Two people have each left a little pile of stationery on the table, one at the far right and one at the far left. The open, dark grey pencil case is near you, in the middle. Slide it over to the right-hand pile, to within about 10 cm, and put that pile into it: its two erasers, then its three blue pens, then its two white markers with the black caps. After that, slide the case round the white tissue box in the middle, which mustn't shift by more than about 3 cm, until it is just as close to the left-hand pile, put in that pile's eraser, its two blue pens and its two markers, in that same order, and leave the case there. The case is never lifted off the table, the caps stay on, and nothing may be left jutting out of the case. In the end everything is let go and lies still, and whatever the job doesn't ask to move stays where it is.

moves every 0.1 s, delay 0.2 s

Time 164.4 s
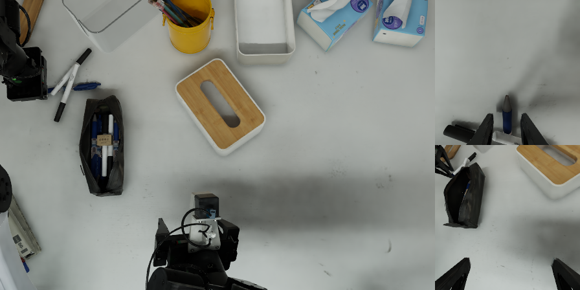C577 R488684259473568568596526512088 L408711328501600502490498599028

L499506499498500500479
L499504499499500500491
L499504499
L500504498
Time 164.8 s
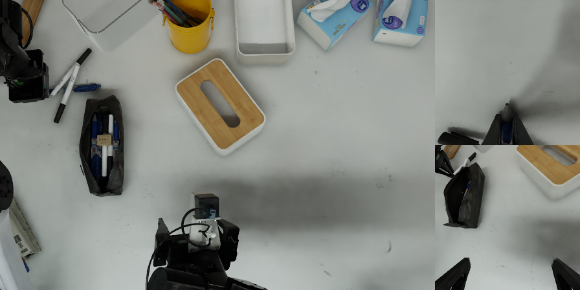C577 R488684259473568568596526512088 L408712328501600500490500599009

L500504498
L497494500
L494485502500500501500
L485476507503500501500
L477468511506500502500
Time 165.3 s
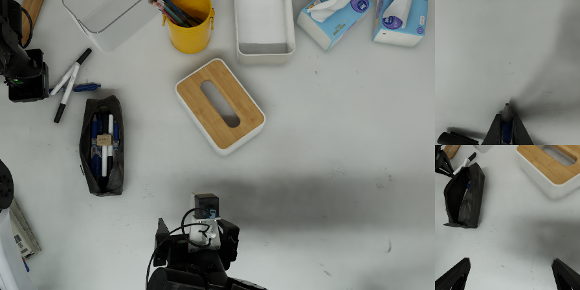C577 R488684259473568568596526512088 L407712329501600500489501599009

L470471516509501503500
L466479518511501504500
L475481512510506504500
L484477509509510504500
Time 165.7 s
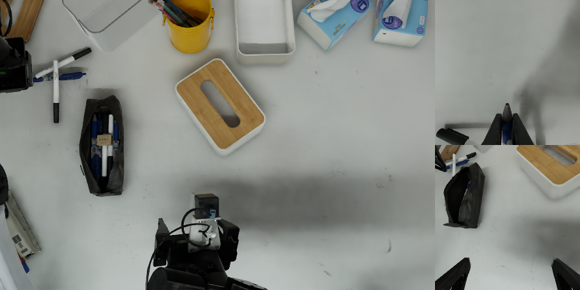C577 R488684259473568568596526512088 L398706333499600507488493599009

L506463500507516504500
L522450490505521504500
L529440485505521504500
L532434487506521505500
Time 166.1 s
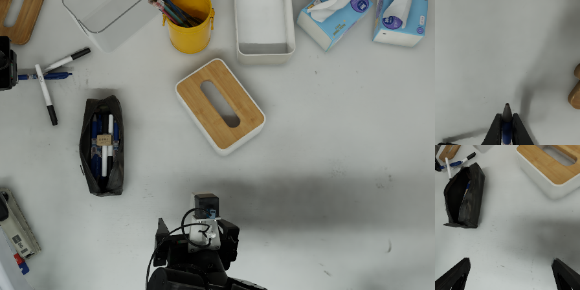C577 R488684259473568568596526512088 L394705332498600508497492600009

L525443490506516504500
L518458490504512503500
L510472491502508502500
L507478494502505501500
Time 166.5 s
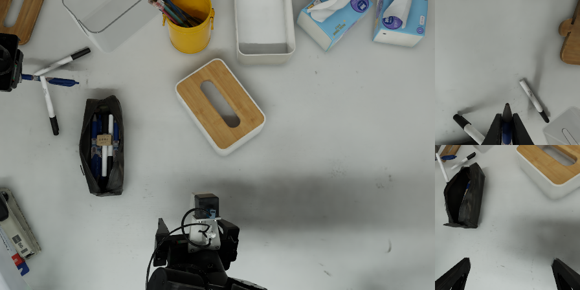C577 R488684259473568568596526512088 L402692329497599512515489598009

L506478497503503501500
L505478499504502501500
L505478500505502501500
L505478501505502501500
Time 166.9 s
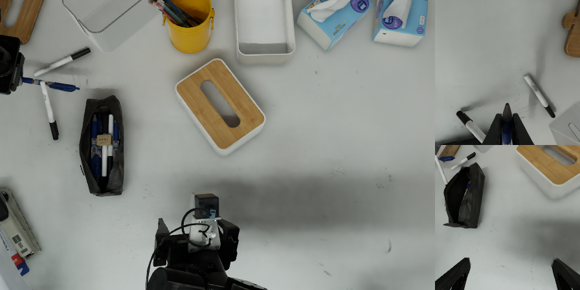C577 R488684259473568568596526512088 L403692327497600509517492598009

L505478501505502501500
L504482501504502501500
L502490500
hold
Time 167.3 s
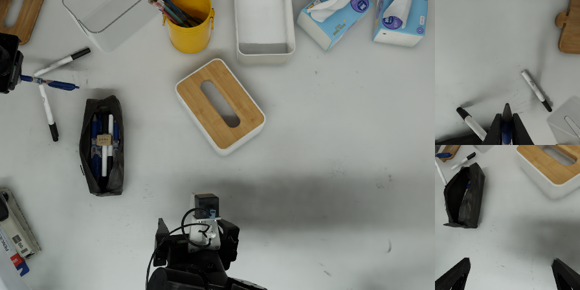C577 R488684259473568568596526512088 L404687327497599513519488598009

L499503500
L499503500
L499503500
L499503500
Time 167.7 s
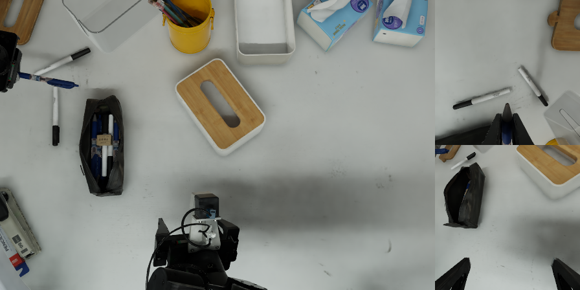C577 R488684259473568568596526512088 L404686327496599514519487597009

L499503500
L500503500
L500503500
L500503500
L499503500
L500503500
L500503500
L500503500
L500503500
L500503500
L500503500
L504502498500503499500
L508502497500507498500
L516499494501515496500
L523492494503521494500
L529486494505525492500
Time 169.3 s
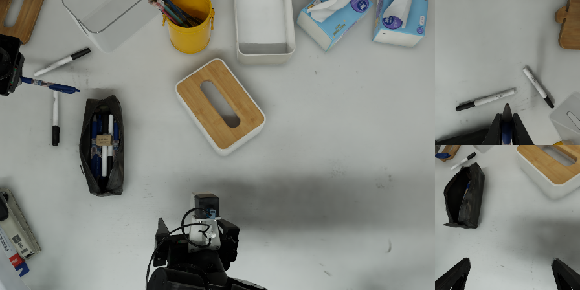C577 R488684259473568568596526512088 L405690325497599510523491597009

L532479495508527491500
L533478495509528491500
L533480494509528490500
L534481494510528490500
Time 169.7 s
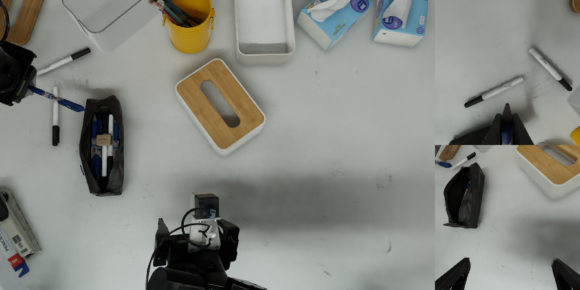C577 R488684259473568568596526512088 L411690321506599508545490589009

L534483494510528490500
L534482494511529490500
L534481495512529490500
L534481495513528489500
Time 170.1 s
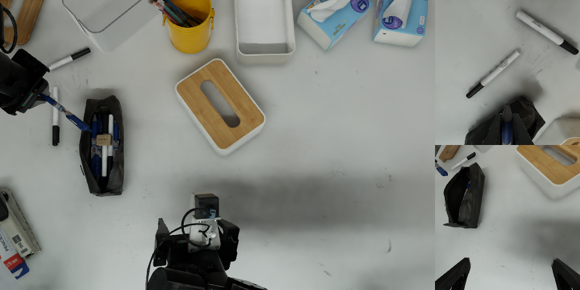C577 R488684259473568568596526512088 L419690317516598508565483574009

L534481494514528489500
L534481495515528489500
L535481495516528489500
L535481496516527489500
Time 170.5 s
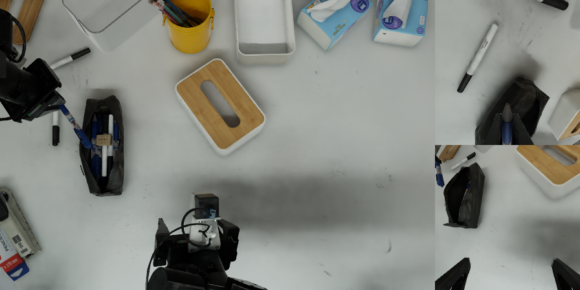C577 R488684259473568568596526512088 L427689313527596509579473554009

L535481495517527489500
L534483496517526489500
L534486495518526489500
L529498498516521490500
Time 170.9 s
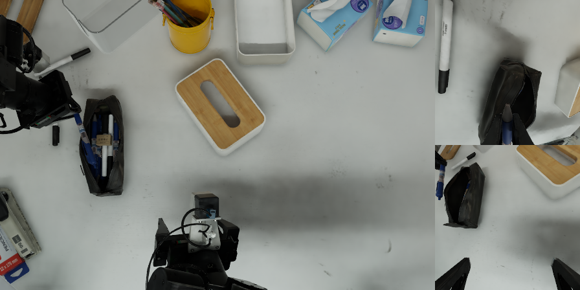C577 R488684259473568568596526512088 L435689309537593509587462531009

L525507501514517491500
L518503506512511492500
L514503510511507494500
L511504511510504495500
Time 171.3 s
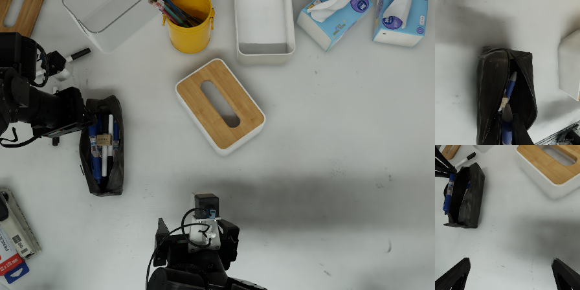C577 R488684259473568568596526512088 L441694305543590508589456513009

L510508509507503495500
L509505507506502495500
L510503509505502496500
L512504507504502496500
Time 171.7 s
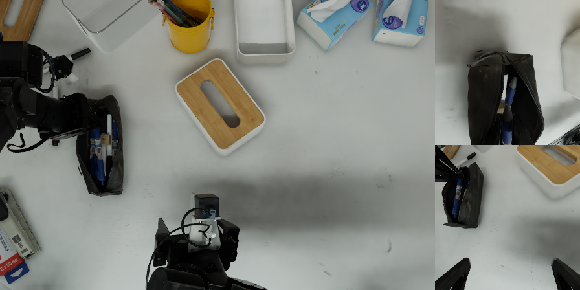C577 R488684259473568568596526512088 L442697306545589511588454510009

L513505506503502496500
L512505504502501496500
L512505504501501496500
L512504504501500496500
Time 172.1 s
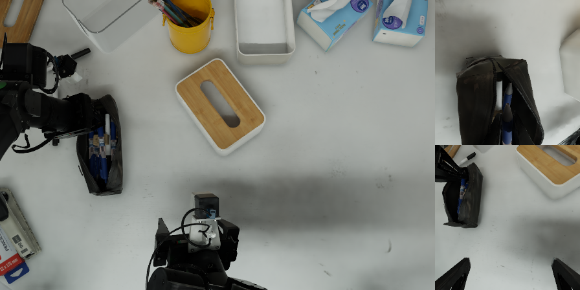C577 R488684259473568568596526512088 L443699307545588512588454507009

L514504505501500496500
L512503504501500496500
L510501504501500496500
L508500503501500496500
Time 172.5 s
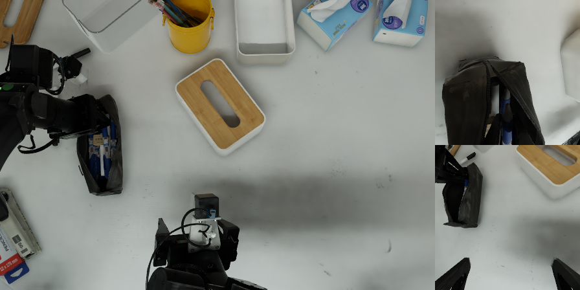C577 R488684259473568568596526512088 L445701307545588513588454507009

L507499503501500496500
L507499502500500496500
L507499502500500496509
L507499502500501496509
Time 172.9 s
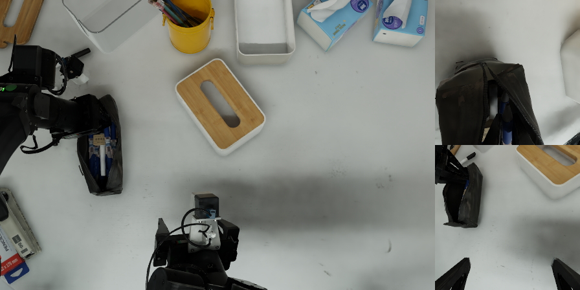C577 R488684259473568568596526512088 L445701307545588513588454507009

L506498502501501497506
L503498502
L501498502
L501498501
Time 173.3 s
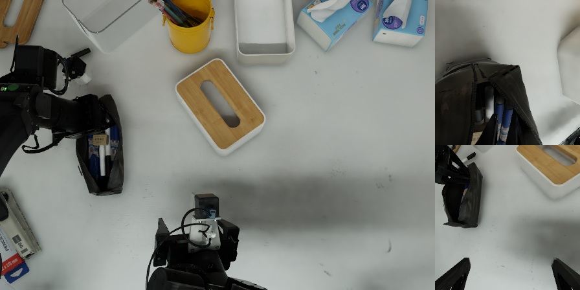C577 R488684259473568568596526512088 L447701307548587513587451507017

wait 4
L498488500
L496478499
L489458498500500501500
L483441498500500502500
